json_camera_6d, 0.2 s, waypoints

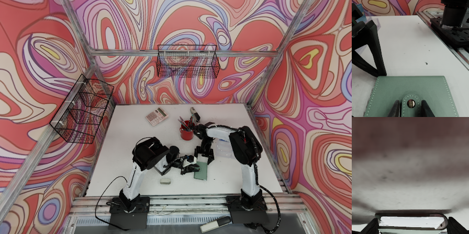R 163 279 894, -11 91 40, 98 17 -11, 71. L 126 307 856, 96 28 8, -16 74 -66, 21. Camera 888, 1 -63 -77
{"right": {"position": [0.163, 0.279, 0.894], "rotation": [0.173, -0.383, 0.908, 0.979, 0.172, -0.114], "gripper": 0.071}, "left": {"position": [0.126, 0.307, 0.856], "rotation": [0.244, -0.617, -0.748, -0.159, 0.735, -0.659], "gripper": 0.021}}

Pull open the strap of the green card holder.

{"right": {"position": [0.163, 0.278, 0.895], "rotation": [0.183, -0.386, 0.904, 0.976, 0.182, -0.120], "gripper": 0.067}, "left": {"position": [0.124, 0.304, 0.856], "rotation": [0.246, -0.623, -0.743, -0.143, 0.735, -0.663], "gripper": 0.009}}
